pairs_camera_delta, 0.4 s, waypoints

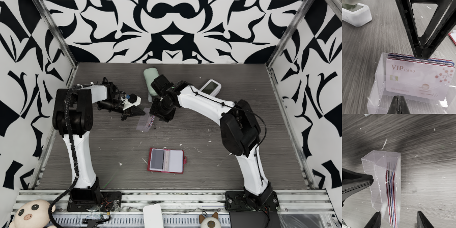R -66 10 871, -41 38 83, 87 42 24, 41. L -135 -3 916, 90 27 33, -8 86 -50, 0. Camera 839, 1 -51 -86

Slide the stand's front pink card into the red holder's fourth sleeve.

R: position x=+0 y=-2 z=-2 rotation rx=+0.4 ry=-0.5 rz=+0.4 grip=-1 | L: position x=-9 y=+18 z=+22 rotation rx=-1.1 ry=-4.7 rz=+2.8
